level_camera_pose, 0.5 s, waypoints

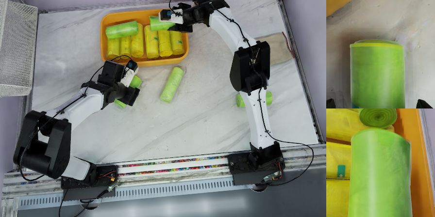R 17 814 612, -70 67 24, -6 -40 92, 40. L -146 875 350, 23 90 38, 86 -1 -51, 77. Camera 909, -1 95 30, 100 1 0
R504704403430567524494460592040 L463719338523590538586499449077

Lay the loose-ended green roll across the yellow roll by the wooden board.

R503708403430568524494461592000 L463724337522590538587500450078
